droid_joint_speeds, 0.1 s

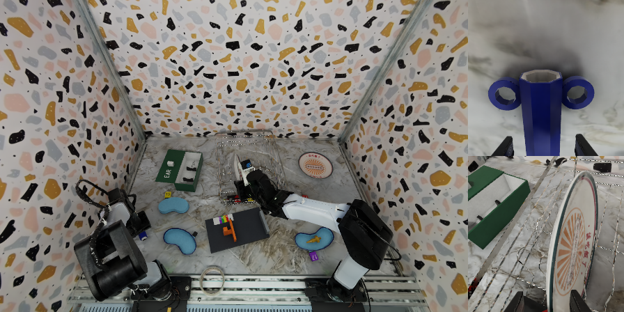R joints 47 101 61 7 12 16, 361 34 146, 72 46 -52, 47 -87 -12, 37. L joints 34 82 41 -45 -1 -2, 190 434 34, 9 5 -99, 59 -81 1, 48. Camera -110 67 870, 64 -1 -77, 1 -100 2

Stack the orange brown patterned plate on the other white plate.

[0.01, 0.00, -0.01, 0.03, 0.01, 0.00, 0.60, 0.00, 0.03, -0.04, -0.01, 0.00, 0.00, 0.48]
